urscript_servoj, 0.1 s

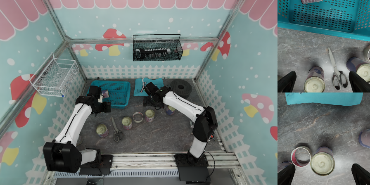R joints 40 104 90 -58 11 42, 339 -67 161, 36 4 -93, -7 -99 -7, 92. L joints -5 74 66 -61 -1 -10, 283 281 178, 34 -2 -94, 8 -100 5, 93. Camera -118 42 881, 62 -1 -79, -1 -100 1
servoj([0.7056, 1.8110, 1.5784, -1.0139, 0.1982, 0.7336]) # right
rq_move(4) # right
servoj([-0.0908, 1.2914, 1.1454, -1.0671, -0.0100, -0.1704]) # left
rq_move(1) # left

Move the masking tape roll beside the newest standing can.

servoj([0.7691, 1.9273, 1.7296, -1.1437, 0.2296, 0.9262]) # right
rq_move(0) # right
servoj([-0.0653, 1.2527, 1.1097, -0.9690, -0.0050, -0.0991]) # left
rq_move(0) # left
